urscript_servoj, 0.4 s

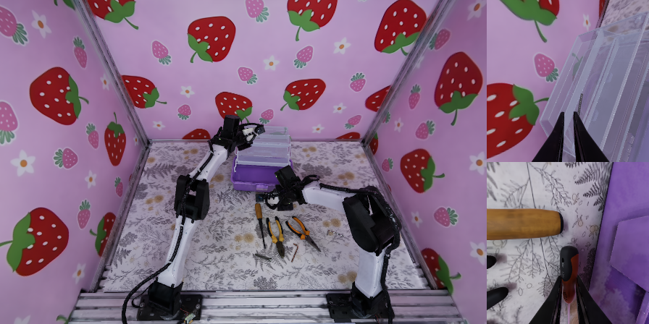R joints 31 112 70 -22 -4 -65, 379 -69 22, 35 27 -90, 93 5 37, 20. L joints -19 149 140 -20 17 55, 648 30 147, 69 -54 -48, -70 -34 -63, 13. Camera -117 65 880, 64 0 -77, -1 -100 -1
servoj([0.5429, 1.9543, 1.2181, -0.3816, -0.0663, -1.1277]) # right
rq_move(201) # right
servoj([-0.3278, 2.6055, 2.4406, -0.3417, 0.2940, 0.9593]) # left
rq_move(220) # left

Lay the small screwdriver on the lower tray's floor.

servoj([0.5429, 1.9543, 1.2190, -0.3831, -0.0663, -1.1277]) # right
rq_move(255) # right
servoj([-0.3270, 2.4527, 2.2887, -0.3136, 0.2876, 0.9301]) # left
rq_move(221) # left
